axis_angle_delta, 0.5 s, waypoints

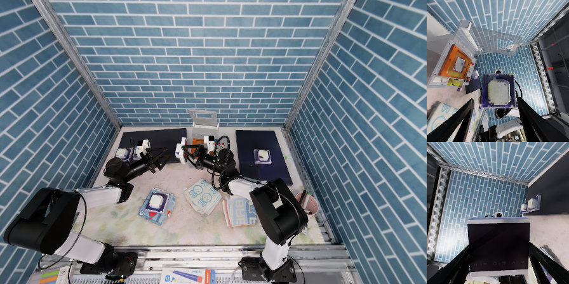R 377 32 239, 37 93 7, 22 -1 -98, 87. L 372 120 233, 55 -82 11, -19 0 98, 72. Camera -30 -91 800, 64 1 -77, 3 -100 1

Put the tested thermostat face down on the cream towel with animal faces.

right position: -0.1 0.1 0.0; rotation: 0.00 -0.01 1.00 0.2; gripper: 4.7
left position: 0.4 -0.7 0.9; rotation: 0.00 -0.94 0.35 1.6; gripper: 7.2
